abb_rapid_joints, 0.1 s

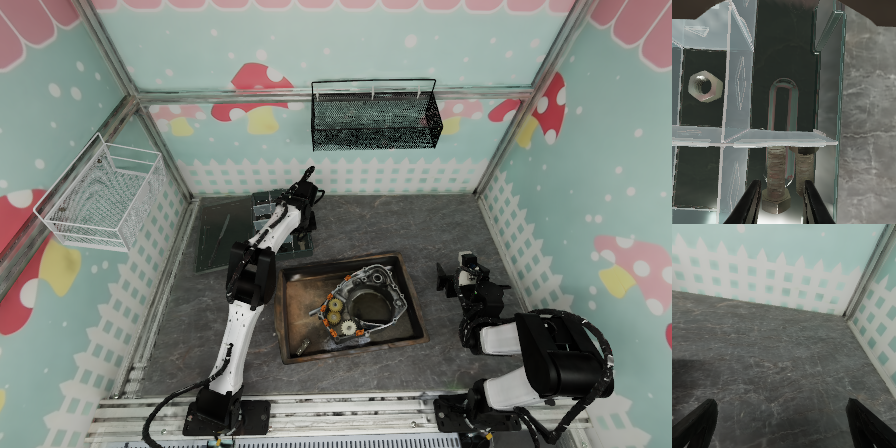R joints -4 89 12 65 -3 -9, 366 -318 112, 98 0 -21, 3 -99 15, 92. L joints -18 147 131 -52 -12 -26, 563 161 38, 41 9 -91, 19 -98 -1, 28. Camera -86 55 886, 62 -2 -79, -1 -100 1
T_ROB_R: MoveAbsJ [-4.1,88.7,12.1,65.1,-3.4,-8.7], vmax, fine, tool0;
T_ROB_R: g_MoveTo 92.0;
T_ROB_L: MoveAbsJ [-18.1,146.7,131.2,-52.0,-11.6,-25.6], vmax, fine, tool0;
T_ROB_L: g_MoveTo 27.7;

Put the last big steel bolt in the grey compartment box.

T_ROB_L: MoveAbsJ [-18.2,145.5,130.2,-51.4,-11.5,-25.7], vmax, fine, tool0;
T_ROB_L: g_MoveTo 28.8;
